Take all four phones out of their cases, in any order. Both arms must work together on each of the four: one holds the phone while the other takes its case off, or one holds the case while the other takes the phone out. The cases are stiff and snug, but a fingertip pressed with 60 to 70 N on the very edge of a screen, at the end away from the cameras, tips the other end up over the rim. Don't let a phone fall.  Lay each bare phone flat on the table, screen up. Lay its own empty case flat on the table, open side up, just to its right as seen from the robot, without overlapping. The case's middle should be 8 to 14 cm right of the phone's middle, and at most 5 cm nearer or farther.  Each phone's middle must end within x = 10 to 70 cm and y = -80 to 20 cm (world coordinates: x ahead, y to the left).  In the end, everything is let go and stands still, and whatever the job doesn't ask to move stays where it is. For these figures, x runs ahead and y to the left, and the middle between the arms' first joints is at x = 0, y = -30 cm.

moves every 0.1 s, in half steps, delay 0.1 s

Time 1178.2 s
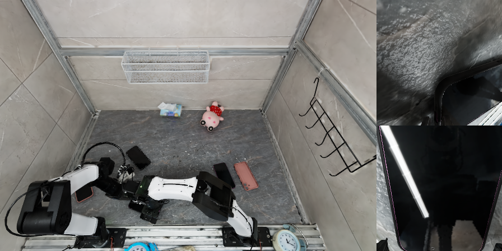C550 R466715307500600499533501594086 L432715318552584482580445476013

R503512501
R503512501
R504512500
R503510501
R502508499
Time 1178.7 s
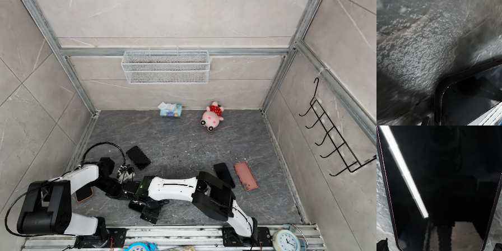C550 R466715307500600499533501594086 L432715318552584482580445476013

R502506499
R502506499
R502506499
R500506500
R500504500
hold
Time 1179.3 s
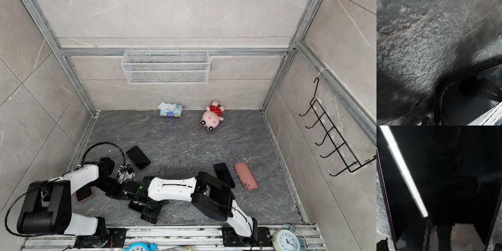C550 R467716307501600499533501594086 L432715318552584482580445476013

hold
hold
R498498501501500502486
R498498501501500502486
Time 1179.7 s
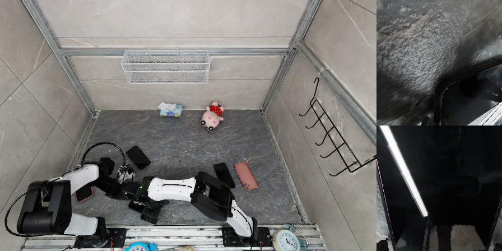C550 R467717307501600499533501594083 L432715318552584482580445476013

R498498501501500502492
hold
hold
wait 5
R500498500500500500511
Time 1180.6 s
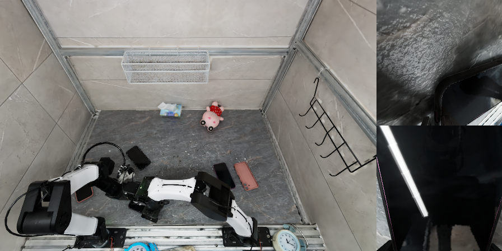C550 R467717307501600499533501594074 L432715318552584482580445476013

R500498500500500500511
R500498500500500500507
R502496499
R503496498
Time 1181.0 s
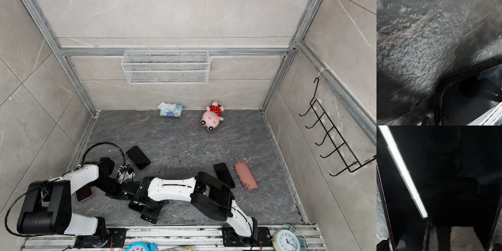C550 R466717307500600500533500594084 L432715318552584482580445476013

R503496498
R503496498
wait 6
R500490500
R500484500
R498482501
R496480500
R494482501
R489482502
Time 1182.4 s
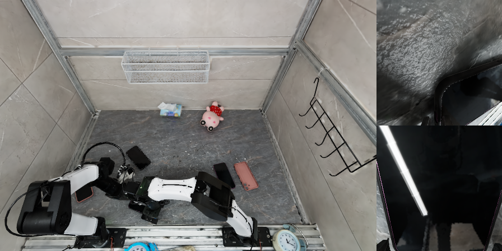C550 R467716307502600499533500594084 L432715318552584482580445476013

R489484502
R489486502
R489486502
R489486502
R489488502
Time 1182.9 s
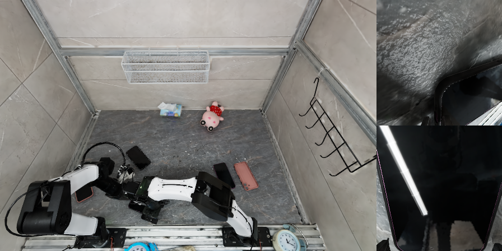C550 R467715307502600499533500594084 L432715318552584482580445476013

R494492501
R498496501
hold
R500502500500500500487
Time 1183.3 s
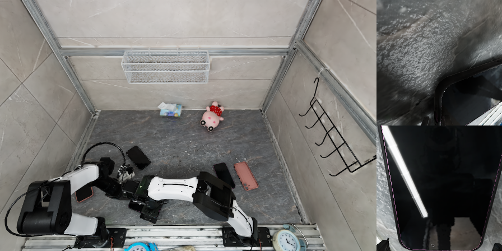C550 R466714307500600500533500594084 L432715318552584482580445476013

R500502500500500500487
R500502500500500500492
hold
hold
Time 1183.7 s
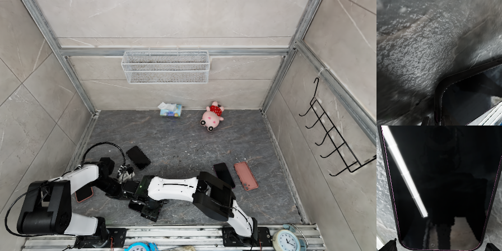C550 R466714307500600500533500594072 L432715318552584482580445476013

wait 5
R500504500
R500508500
R500510500
R503514501
R506520499498500497500
R511524498
R514528496498500492500
R517532497497500490500
R515532498497500490500
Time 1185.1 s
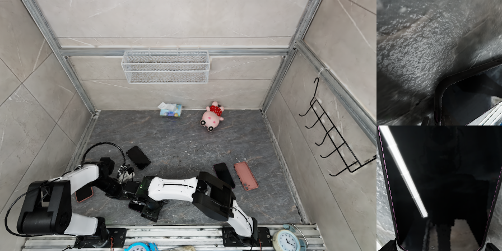C550 R466715307500600500533500594072 L432715318552584482580445476013

R519536496496500489500
R519536496496500489500
R519536496496500489500
R517534497497500490500
R517534497497500490500
R514532496497500490500
R514530496497500490500
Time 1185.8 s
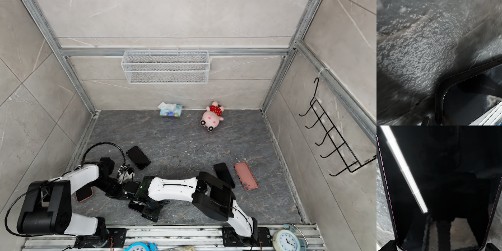C550 R467715307501600499533500594072 L432715318552584482580445476013

R514530496497500490500
R514530496497500490500
R514530496497500490500 L505500501498502501500
R514530496497500490500 L510498506
R514530496497500490500 L507500505
R514530496497500490500 L504502507
R514530496497500490500 L502502508
R514530496497500490500 L502502508
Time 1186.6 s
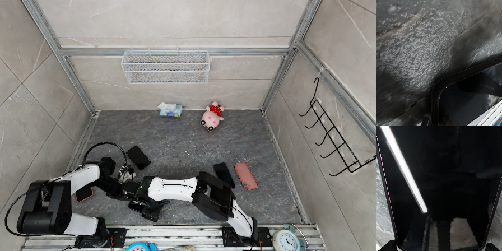C550 R467715307501600499533500594072 L433715318551584481580445475013

R514530496497500490500 L501502509
R514530496497500490500 L501502509
R514530496497500490500 L501502509
R514530496497500490500 L501502509
R514530496497500490500 L501500509
R514530496497500490500 L501500506
R514530496497500490500
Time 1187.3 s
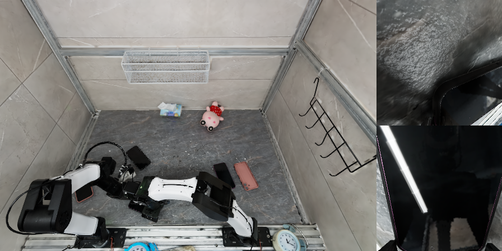C550 R467715307501600499533500594072 L433715319551584481580445476013

R514530496497500490500
R514530496497500490500
R514530496497500490500
R514530496497500490500 L501498497498502501500
R514530496497500490500 L501494497
R514530496497500490500 L500498496
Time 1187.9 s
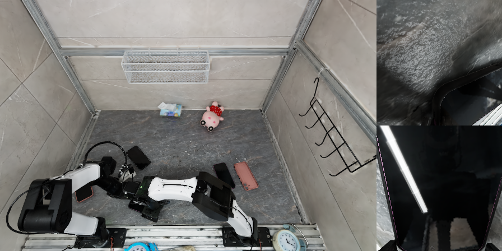C550 R467715307501600499533500594072 L433715319551584482580446475013

R514530496497500490500 L499500494
R514530496497500490500 L499502491
R514530496497500490500 L499502491
R514530496497500490500 L499502491
R514530496497500490500 L498502492
R514530496497500490500 L498502492
R514530496497500490500 L498502492
R514530496497500490500 L498502492
R514530496497500490500 L498502492
R515530498497500490500 L499502494
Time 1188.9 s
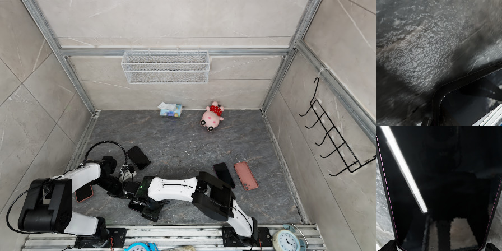C550 R467715307501600499533500594072 L433715320551584481580446475013

R514530496497500490500 L499502494
R514530496497500490500 L500502496
R514530496497500490500 L500502496
R514530496497500490500 L500502496
R514530496497500490500 L500502496
R514530496497500490500
R514530496497500490500
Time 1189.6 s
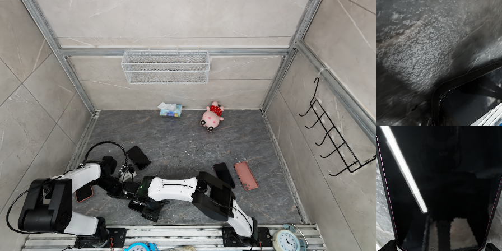C550 R467715307501600499533500594072 L433715319551584481580446476012

R515530498497500490500
R514530496497500490500
R514530496497500490500 L504502495500504500500
R514530496497500490500 L508504493497506499500
R514530496497500490500 L505506493496506500500
R514530496497500490500 L505508493493504500500
R514530496497500490500 L502508492493502500500
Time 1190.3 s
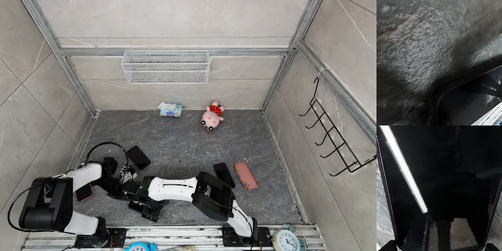C550 R467715307501600499533500594072 L434716318550584478580445475012

R514530496497500490500 L503508489493502500500
R514530496497500490500 L504510479491504501500
R515530498497500490500 L504514472487504501500
R515530498498500489500 L505516474489504502500
R514530496498500489500 L505518476491504501500
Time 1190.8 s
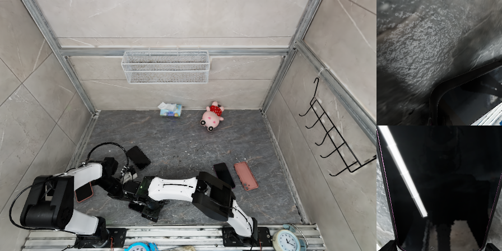C550 R467715307501600499533500594072 L434717317550583477580445476012

R514530496497500490500 L507526480494506501500
R514530496497500490500 L506532483497506502500
R514530496497500490500 L507536484499508503500
R515530498497500490500 L508542486501508502500
R515530498497500490500 L508544493504510502500
R514530496498500489500 L510548497506510503500
R514530496498498489500 L509550499508510502500
R514530496498500489500 L508550498508510502500
R514530496497500490500 L508548498508510502500
R514530496497500490500 L508548498509508504500
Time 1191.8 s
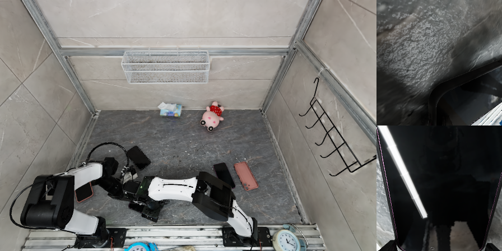C550 R467715307501600499533501594072 L434717317551583477579444475012

R514530496497500490500 L508548498509508504500
R514530496498500489500 L508548498507508505500
R515530498498500489500 L506548499507508505500
R514530496497500490500 L506548499507508505500
R514530496497500490500 L506548499507508505500
R514530496498500489500 L506548499507508505488
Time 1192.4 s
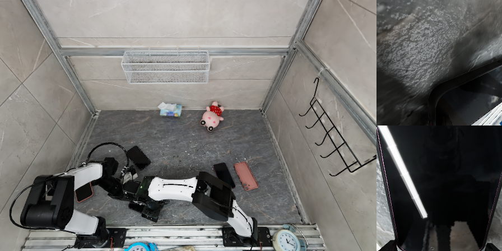C550 R467715307501600499533501594072 L434717317551583477579444475012

R514530496498500489500 L506548499507508505488
R514530496497500490500 L506548499507508505490
R512530497498500492500 L506548499507508505490
R512530497497500490500 L506548499507508505490
R514530496498500489500 L506548499507508505490
R515530498498500489500 L506548499506508503490
R514530496497500490500 L506548499506508503490
R514530496497500490500 L506548499507508505490
R514530496497500490500 L506548499507508505490
R514530496498500489500 L500500500500500500490
R514530496498500489500
R515530498498500489500 L500502496
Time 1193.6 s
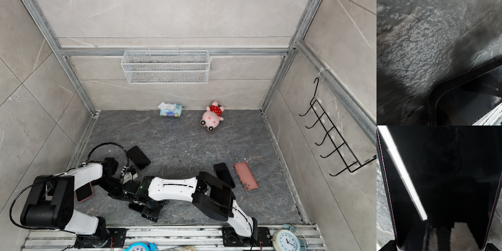C550 R467715307501600499533501594072 L434717317551583477579444474011

R515530498497500490500 L499504494
R514530496497500490500 L499504494
R514530496498500489500 L499502494
R514530496498500489500 L497500495
